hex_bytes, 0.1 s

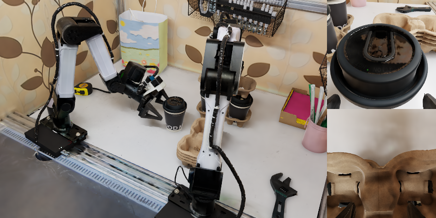R 236 579 1026, 17 91 39, 91 0 -40, 57. L 8 691 993, 84 37 -41, -43 -2 -90, 92. Camera 763, 0 57 82, 100 0 0

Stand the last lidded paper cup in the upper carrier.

75682279C83D86285BA067FB8028517D9802809000
